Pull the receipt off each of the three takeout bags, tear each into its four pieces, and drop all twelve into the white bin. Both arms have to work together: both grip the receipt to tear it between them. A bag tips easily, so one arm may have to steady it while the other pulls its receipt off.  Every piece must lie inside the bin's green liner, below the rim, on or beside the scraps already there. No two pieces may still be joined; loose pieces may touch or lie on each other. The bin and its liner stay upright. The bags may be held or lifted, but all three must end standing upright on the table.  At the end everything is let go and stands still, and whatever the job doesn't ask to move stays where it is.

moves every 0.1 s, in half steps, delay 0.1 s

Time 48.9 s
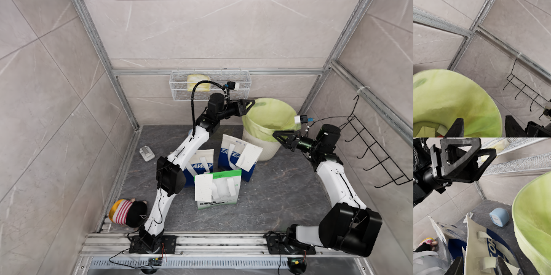C550 R576647368415507553550547573033 L555621402590496543533444424041

R482638426508494502500
R466628420513490499500
R455620417517488497500
R443596425515490498500
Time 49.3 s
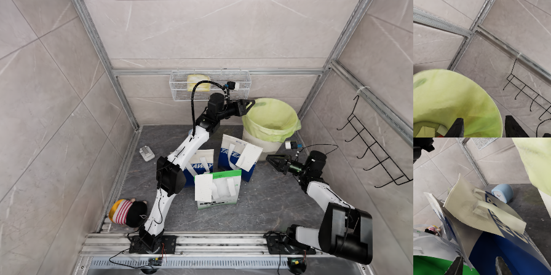C550 R574672358414507551547553571033 L555621402590496543533444424041

R432580434511490498500
R449542461511494498500
R472514482511502498500
R492494498512506500500
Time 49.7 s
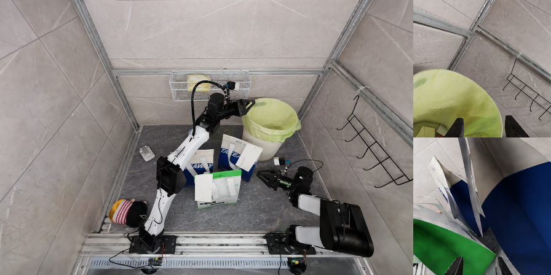C550 R564686348411507544541553574033 L555621402590496543533444424041

R496496498507506500500
R497500495
R497502492
R497504492
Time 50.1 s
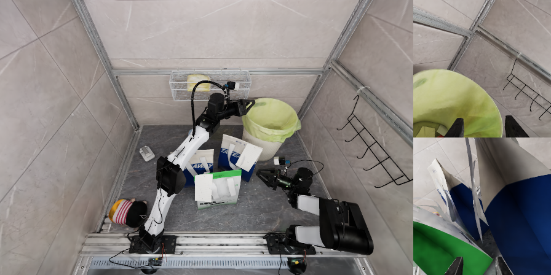C550 R564685349411506546543549576033 L555621402590496543533444424041

R496504490
R497502492
R500498496
R499494498
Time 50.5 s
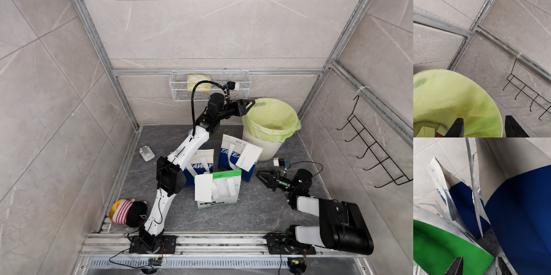C550 R563686348412506547543551575033 L555621402590496543533444424041

R500494500
hold
hold
hold
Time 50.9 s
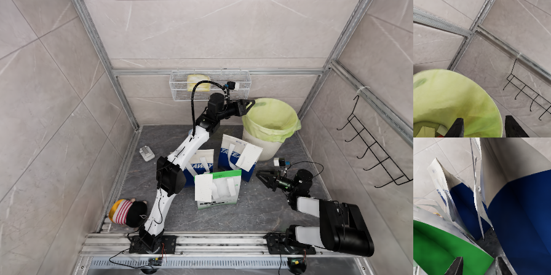C550 R563685348412506547543549575033 L555621402590496543533444424041

R489500505500498500500
R480500510
R467498519504496500500
R461496529506496501500
R462494533506498501500
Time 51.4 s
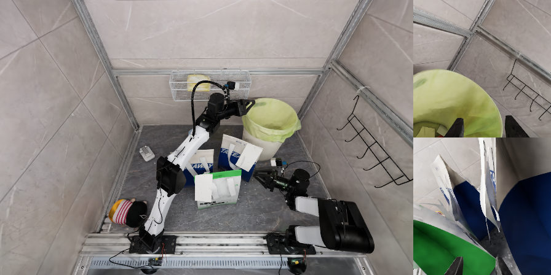C550 R559686347410506544540549577033 L555621402590496543533444424041

R467488535508500502500
R470484531508500502500
R469486526507498503500
R473486521505498504500
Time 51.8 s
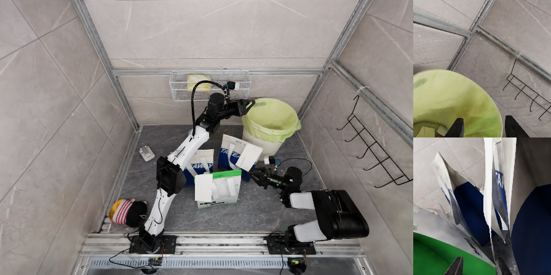C550 R553686350409505541538549579033 L555621402590496543533444424041

R476488518
R486492516
R493492516
R501496516503502501468
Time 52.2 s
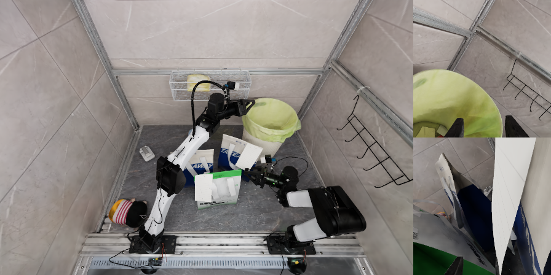C550 R549684350408503539536548580033 L555621402590496543533444424041

R501496516501500502468
R500498514501500502488
R501496513
R501496509
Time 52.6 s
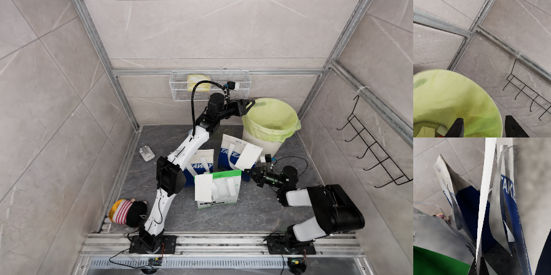C550 R549685352408503540536549580000 L555621402590496543533444424041

R501494506
R501502502
R501512497
R499522494499500498500
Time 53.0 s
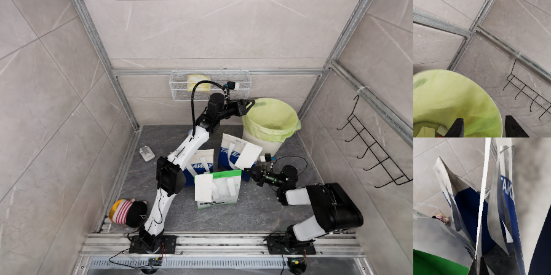C550 R549685352408502540536548580000 L555621402590496543533444424041

R501528490
R501524478
R501522468
R501518464
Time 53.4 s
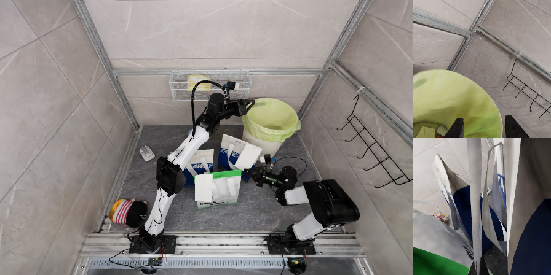C550 R549686352408501540536547581000 L555621402590496543533444424041

R499516465
R499510468
R500504469
R500504469
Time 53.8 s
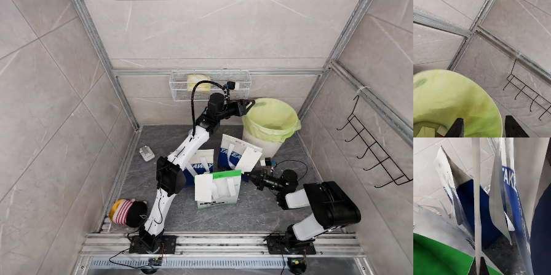C550 R549687348408502540536548580000 L555621402590496543533444424041

R498504471
R498508478
R498512482
R500514488494500499500
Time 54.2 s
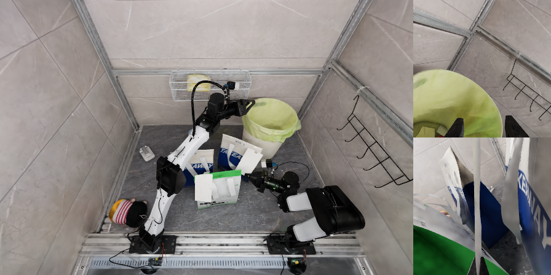C550 R549686346408501539535547581000 L555621402590496543533444424041

R500514488494500499500
R500514488494500499500
R500514488494500499500
R501512490
R499506494
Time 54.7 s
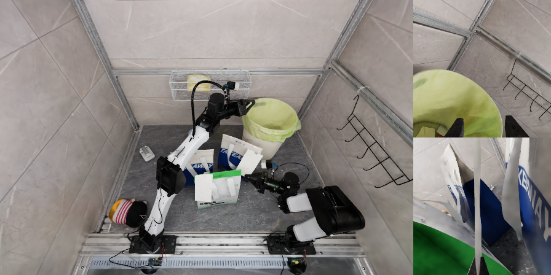C550 R549687345408502539535548580000 L555621402590496543533444424041

R501504497
R499502498
hold
hold
hold
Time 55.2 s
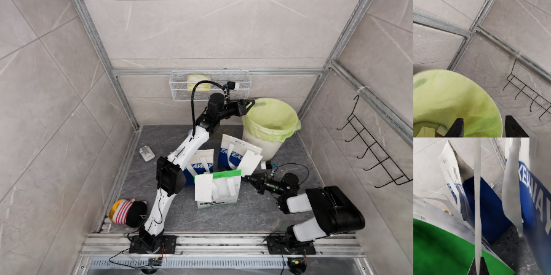C550 R549688344408503539536549580000 L555621402590496543533444424041

hold
R502478503503494501500
R505458504507490503500 L499500498499500503500
R512404516510480505500
R519364526510470508500
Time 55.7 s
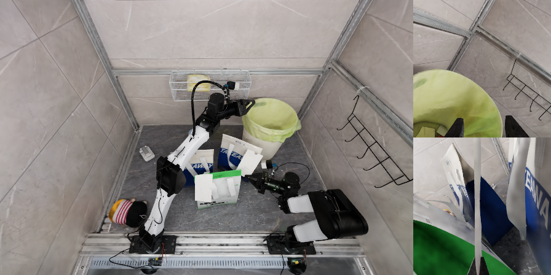C550 R549683345407500537533545583000 L555621402590495543533445424041

R525338536498468508500 L500506500
R526340538481466507500 L501508502
R531356549456474509500 L501508502
R534364561441482511500 L500504500
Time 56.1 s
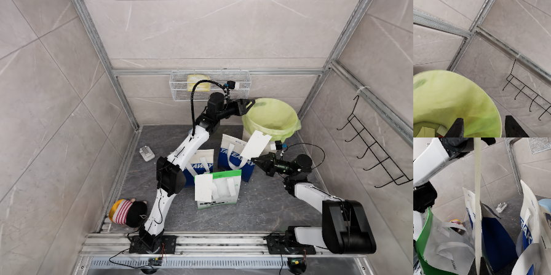C550 R553657352404494526522539590000 L554621402590496543534444424041

R544376581422496516500 L500506500
R551388600408506522500
R568408616393520532500
R581424626382530538500
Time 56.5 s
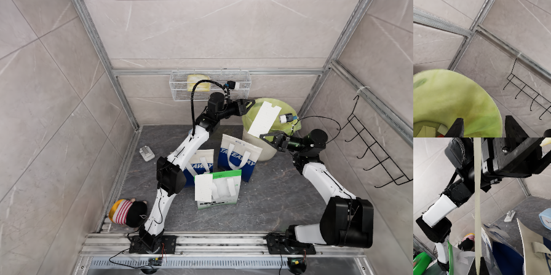C550 R559632365404494526518560578000 L555621402590497543534445424041

R574456640376536543500
R559480650372538545500
R525516638388530540500
R501542622403522533500
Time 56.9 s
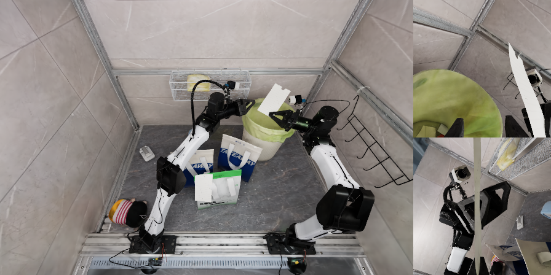C550 R569620384410495544513592536000 L555621402590497543534445424041

R492544581431512522500
R496530547459508514500 L500496500
R505512523478506507500 L499494498
R507498515490504504500 L499494498
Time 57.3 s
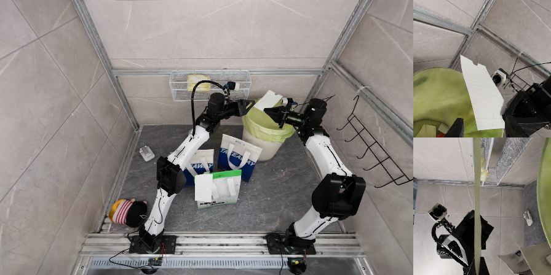C550 R568626395413502550505600503000 L555622402590497543534444424041

R506496510495502503500 L499494498
R506492510 L499494498
R504496510 L499494498
R504498510 L499494498
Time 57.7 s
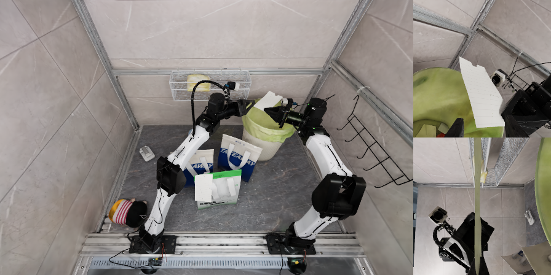C550 R568626396414503551503600500000 L555622402590497543534444424041

R504502507 L499494498
R502500503 L499494498
L499494498
L499494498
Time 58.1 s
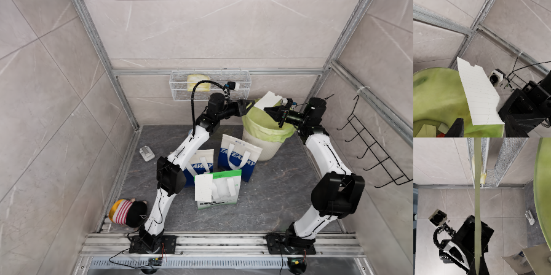C550 R568626397414503551503600499000 L555622402590497543534444424041

L499494498
L500496500
L499494498
L499494498
L500494500
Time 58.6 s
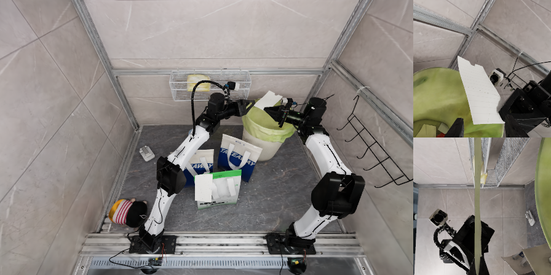C550 R568626397414503551503600500000 L555622402590497543534444424041

L500496500
L500496500
hold
hold
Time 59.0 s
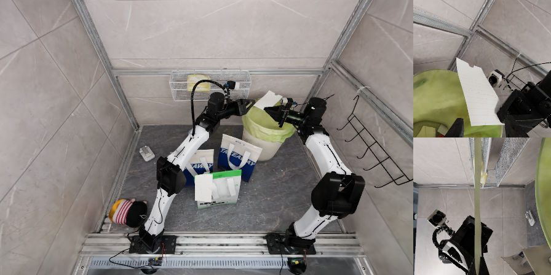C550 R568626397414503551503600500000 L555621402590497543534445424041

L501504502
L500506500476502489500
L500510500455504477500
R484498493 L500516500418506459500
R467496485503500498500 L502520499388508445500
R451496479 L500512496376508438500
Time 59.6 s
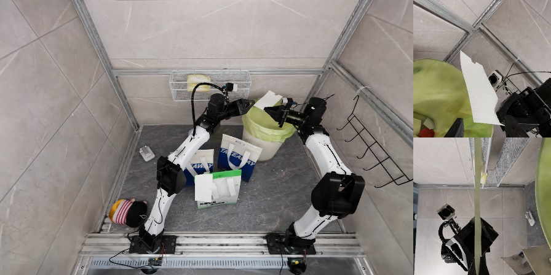C550 R568626397414503551503600500000 L555625403590498543527425440041

R438496468 L497498492376508434500
R449496468 L494484490409506446500
R469492472506504499500 L490472488441504462500
R489492483506504499500 L489460486471502476500
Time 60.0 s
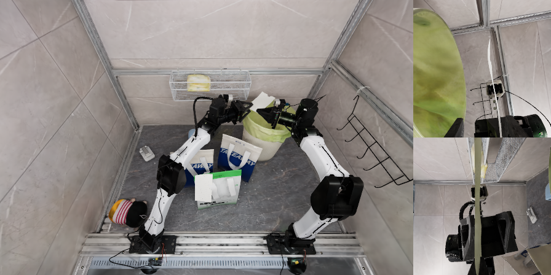C550 R559626394413503550504600500000 L556631404590500543505401491041

R497496488 L489454483488500484500
R497498488 L489456483497500488460
R496498486 L488456484501500490460
R497494488 L489466486500500493481
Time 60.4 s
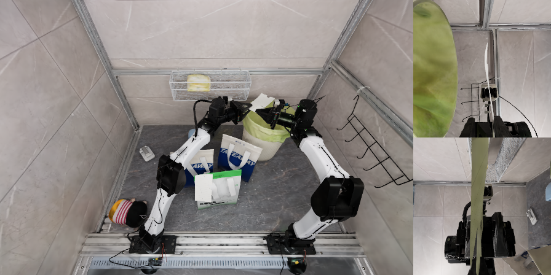C550 R558627394414503550504600500000 L556629404590497543497400499010

R501490490 L495486489
R501496494 L497492492
L498496497
R501502497500510500500 L500500500
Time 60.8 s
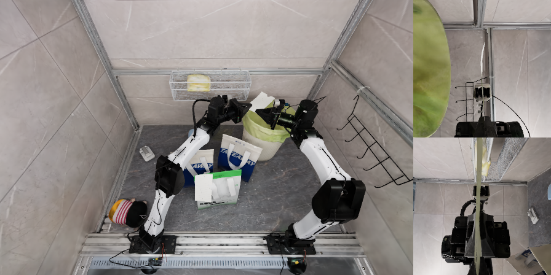C550 R558625392414502550504600502000 L555626402590496543495400500000

R499504494500518500500 L501504502
R495504484501528502500
R491502475501534502500 L499502503503500501500
R492500460499532503500 L497502507
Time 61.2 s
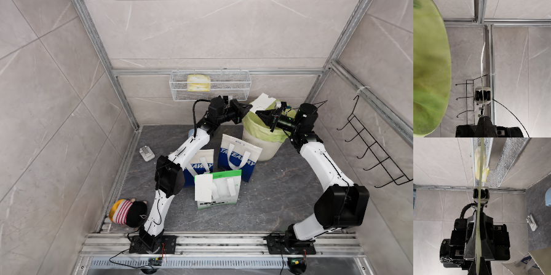C550 R558626390420502559505600503000 L556627401591496541495400501000

R492496450497528502500 L496500509
R530482476515522486500 L496500509
R573472511529522468500 L496500509
R617476554550522440500 L498500508
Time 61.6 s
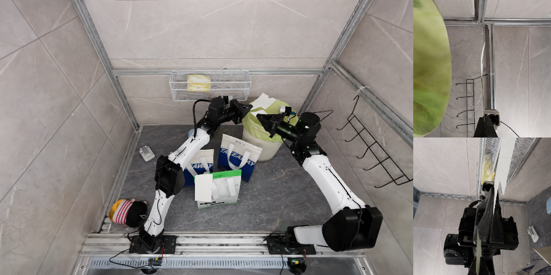C550 R559622382428499570509599510000 L556627401591496541495400501000

R638474577562520418500 L498500508
R639494585569514403500 L497500507
R635520583565508393500 L499500506
R600540565547502409500 L499500506
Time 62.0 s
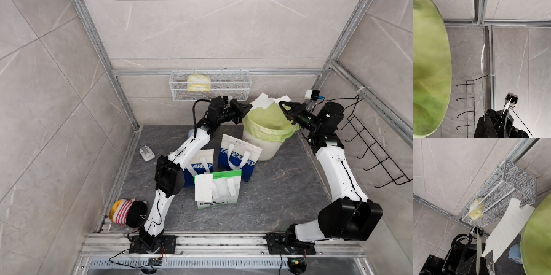C550 R587614396443498582554575539000 L555627402591496542496400500000

R570540548534496427500
R527532523517492456500
R499520510508488476500 L501506502
R492516505501488490500 L504510502
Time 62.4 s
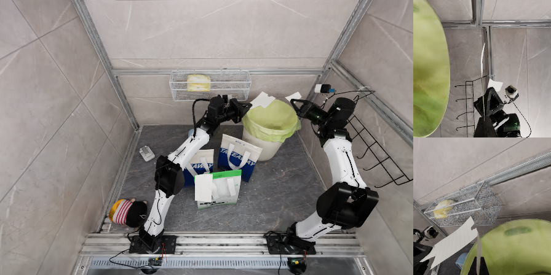C550 R597618401446502584574549546000 L555625402591495542495400499000

R493516507495490496500 L504508502
R494516509493492500500 L504508502
R494516509492492503500 L503508501
R496518509490494504500 L504508502
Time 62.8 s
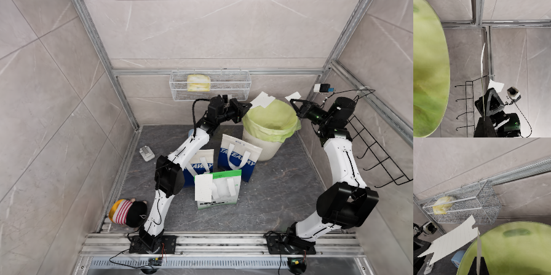C550 R597617401444502583575545549000 L555625402591495542495400499000

R497518507490496504500 L503508501
R499510503495498503500 L501508502
L501508502
L503508501
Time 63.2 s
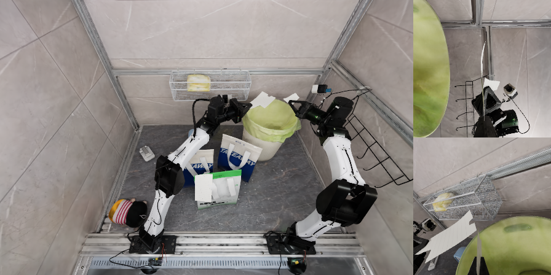C550 R596620402443505582573548549000 L555625402591495542495400499000

L503508501
L501508502
R500498500501500502540 L501508502
R500498500501500502540 L503508501
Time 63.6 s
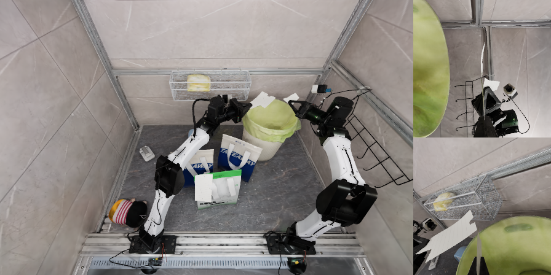C550 R596620402442505582573548549007 L555625402591495542495400499000

R500498500500500500528 L503508501
L503508501
L501506502
L501504502
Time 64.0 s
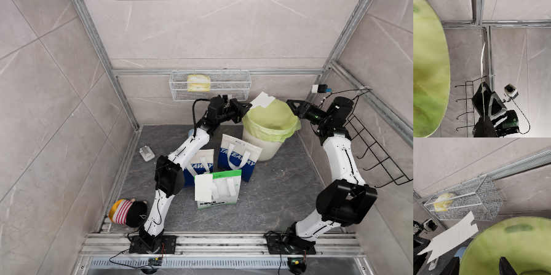C550 R596620402442505582573548549040 L555626402591495542495400499000

L500504500
hold
R486500500490504518500
R472500501481510538500
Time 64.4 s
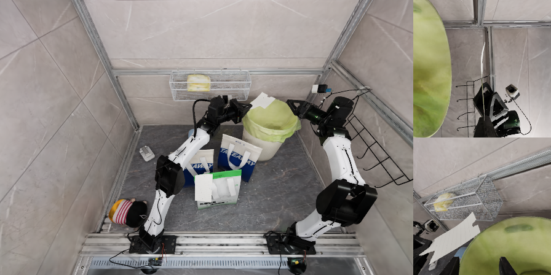C550 R596620402442505582572549548040 L555627402591496542496400499000

R451504500464516567500
R440504498455522590500
R441494492451528606500
R449488490452532615500
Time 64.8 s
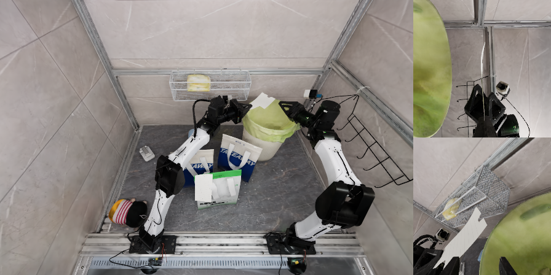C550 R587625402445505583555577532040 L555627402591496542496400499000

R461486506460532605500 L499496498
R472488523470530595500 L499496498
R483482544484524564500 L499496498
R488482560494518539500 L499496498
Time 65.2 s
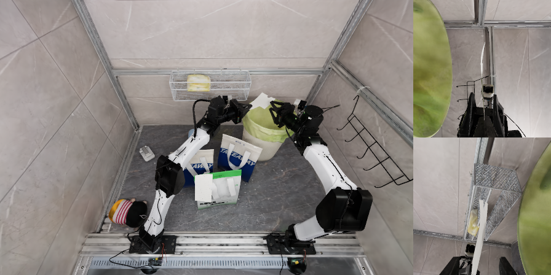C550 R576625403453500588515599508040 L555627402591496542496400500000

R495490560498514520500 L499496498
R498488546501510509500 L499494498
R501482521505508504500 L499496498
R503478508507506503500 L499496498
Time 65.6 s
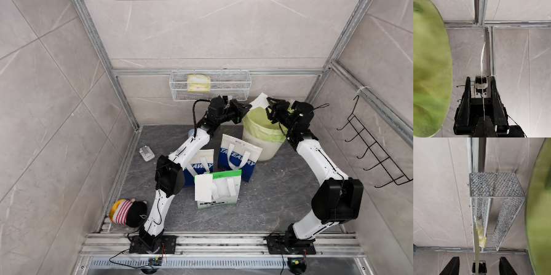C550 R575626411458500591504600502040 L555627402591496542496400500000

R500482504506506501460 L499496498
R500486504506504501460 L499496498
R500486504504504500481 L499496498
R499486503504502500500 L499496498
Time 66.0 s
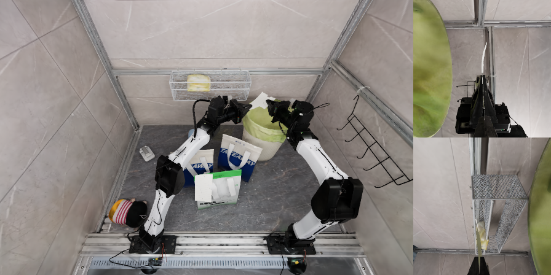C550 R575625411459499591503600502001 L555627402591496542496400499000

R499486503504502500500
R499490503
R499494503
R501494502
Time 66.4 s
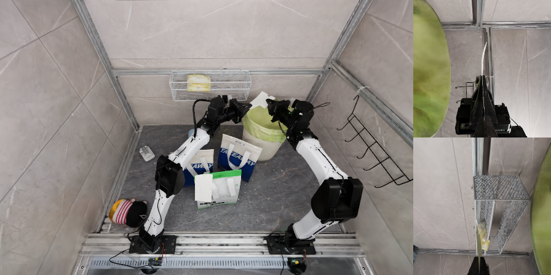C550 R575624411459498591503600503001 L555626403590495543495400498000

R501494502
R503494501
R503494501
R502494499 L502502496
R502494499
R502494499
R502494499
R502494499
R502494499
R502494499
R502494499
R502496499 L502500499498500501534
R502494499 L500500500498500501534
L500496500500500500522
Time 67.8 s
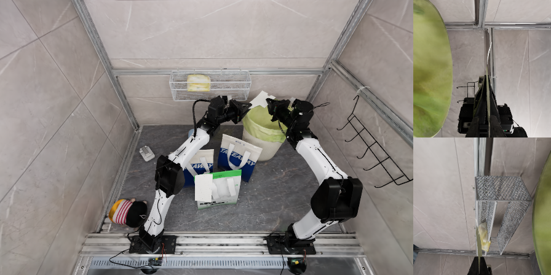C550 R575623412460496592503600506001 L555628403590497543497400501022

R498514501 L498484501505498497500
R498520501493500500500 L498482501507498496500
R498520501493500500500 L498482501507498496500
R481524496490480499500 L497482502507498496500
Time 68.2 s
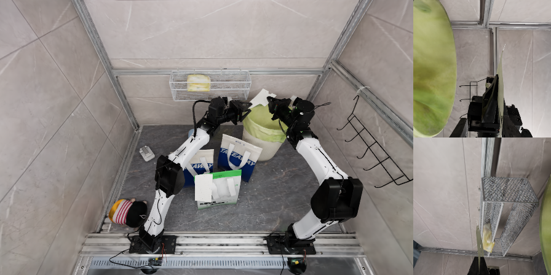C550 R575621412460494592503600508001 L555629403591499542498400503033

R460528489487460499500 L498482501507498496500
R453528489487440499500 L498484501505498497500
R455524488487428499500 L498488501
R463524483486426500500 L498492501
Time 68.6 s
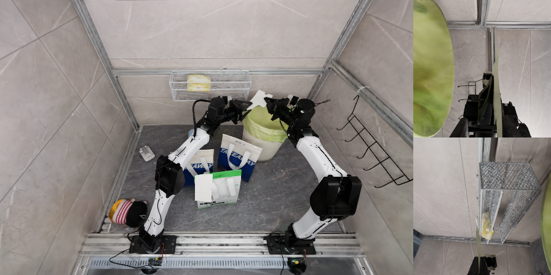C550 R571622411446496584503600506001 L555627403591497542497400501033

R465524475485424498500
R462522465486426500500
R460518459487430499500
R446520456489442497500
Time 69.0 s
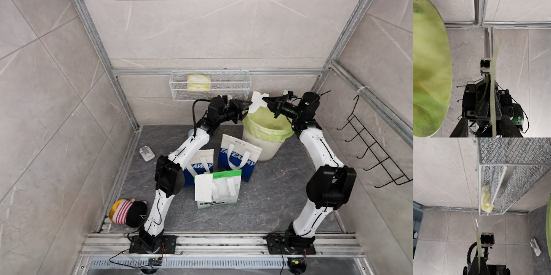C550 R568622410420499560502600504001 L555627402590496542496400500033

R435518456490456499500
R450518465492470498500
R463518476493480500500
R482516486493488500500 L500500500500500500466
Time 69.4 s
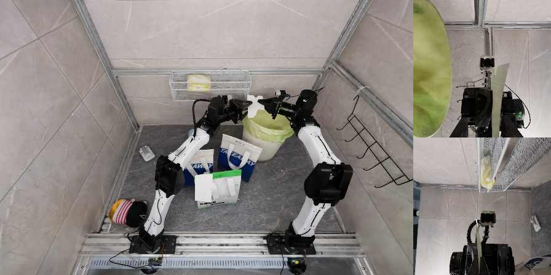C550 R562623406412500548502600503001 L555627403590496543496400500033

R493514493494492499500 L500500500500500500466
R494514494494494499500 L500504500500500500486
R494510494497494499500 L501518502495502503500
R494508494 L503518501495502503500
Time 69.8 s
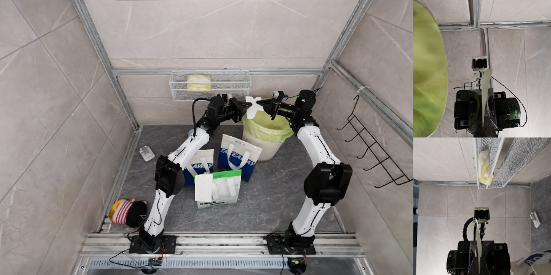C550 R561623405411501546502600502001 L555624402590494543495400497000

R494508494 L503516501495502503500
R499506498498504501500 L503516501
R504502502498512501500 L501514502
R514502510498524501500 L501514502
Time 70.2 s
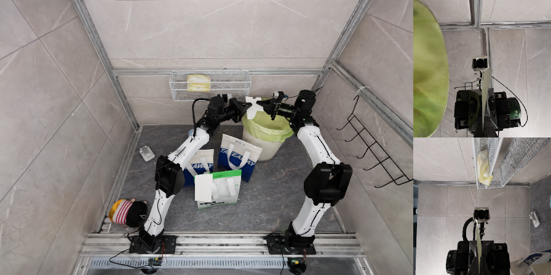C550 R561624405411501546502600501001 L555625403590495543495400498000

R525496517501536502500 L503508501
R541484524504542502500
R560474531506546501500 L502494499
R577464525524538485500 L511498507502488496500
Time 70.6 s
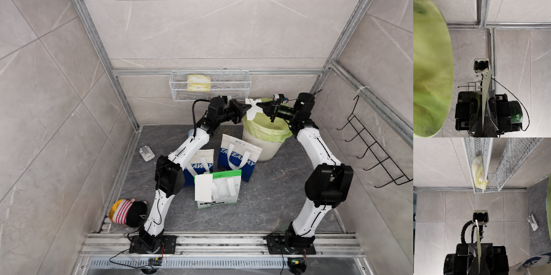C550 R562626406415502552502600499001 L555627403590497544497400501000

R590458512542528469500 L525502510501478497500
R606462504568518446500 L524504511501480497500
R595470493585502425500 L519506507501486497500
R579488486595490414500 L506506513502490499500
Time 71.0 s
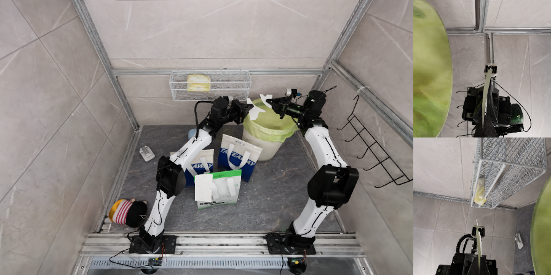C550 R577621408421503562523594525001 L558627402588497548496400500000

R572514490597484411500 L499506517502492499500
R560536493578484425500 L497508518500492500500
R549542495562488440500 L499508517500494500500
R527534495538492462500 L500508514
